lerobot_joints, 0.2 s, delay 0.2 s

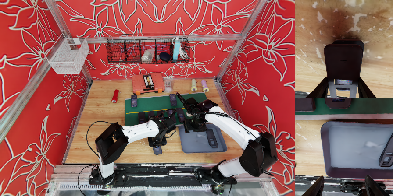R joints 29 87 70 -75 1 24, 222 -184 122, -2 -1 -100, 8 -100 1, 68. L joints -58 107 73 -57 0 -65, 174 25 39, -1 2 -100, 13 -99 -2, 47. Camera -99 63 864, 61 2 -79, 0 -100 -2
{"right_j1.pos": 29.5, "right_j2.pos": 87.1, "right_j3.pos": 70.2, "right_j4.pos": -75.0, "right_j5.pos": 0.9, "right_j6.pos": 24.1, "right_grip.pos": 73, "left_j1.pos": -58.1, "left_j2.pos": 107.0, "left_j3.pos": 73.1, "left_j4.pos": -57.4, "left_j5.pos": -0.4, "left_j6.pos": -65.1, "left_grip.pos": 50}

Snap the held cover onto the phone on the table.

{"right_j1.pos": 29.5, "right_j2.pos": 87.1, "right_j3.pos": 70.2, "right_j4.pos": -75.0, "right_j5.pos": 0.9, "right_j6.pos": 24.1, "right_grip.pos": 74, "left_j1.pos": -58.5, "left_j2.pos": 107.6, "left_j3.pos": 73.2, "left_j4.pos": -55.7, "left_j5.pos": -0.3, "left_j6.pos": -65.3, "left_grip.pos": 3}
